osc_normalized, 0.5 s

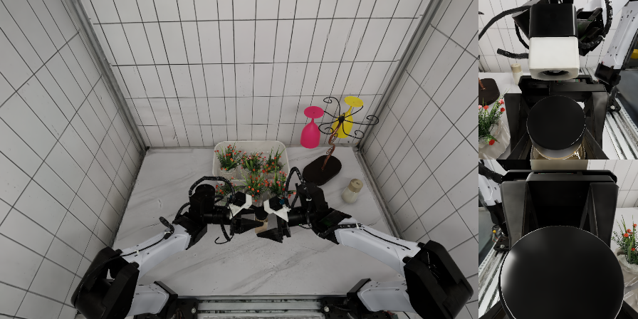R 216 -4 198, 0 95 -32, 100 -1 -1, 79. L 215 2 235, 0 -99 -15, -100 0 2, 40. Camera -129 53 905, 66 1 -75, 0 -100 -2

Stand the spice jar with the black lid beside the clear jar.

[0.001, -0.003, -0.007, -0.008, 0.001, -0.005, 0.16, 0.005, -0.001, 0.005, -0.003, -0.007, 0.002, 1.00]
